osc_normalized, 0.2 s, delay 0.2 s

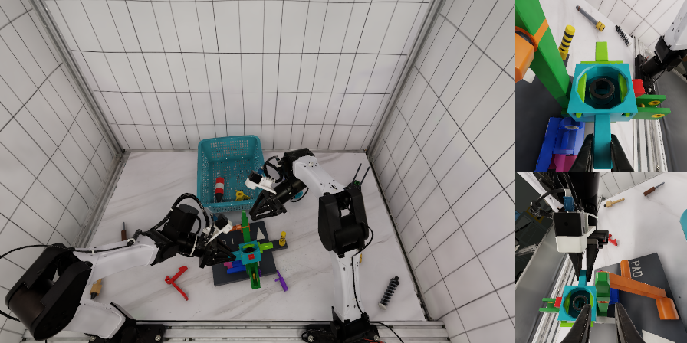R 301 -52 183, -43 79 -43, 84 19 -50, 22. L 198 17 116, -9 -89 -46, -84 -18 51, 14. Camera -123 -60 886, 65 0 -76, 0 -100 0

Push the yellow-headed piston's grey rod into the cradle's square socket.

[0.000, 0.000, 0.000, 0.000, 0.000, 0.000, 0.53, -0.003, 0.002, -0.018, 0.000, 0.000, 0.000, 1.00]
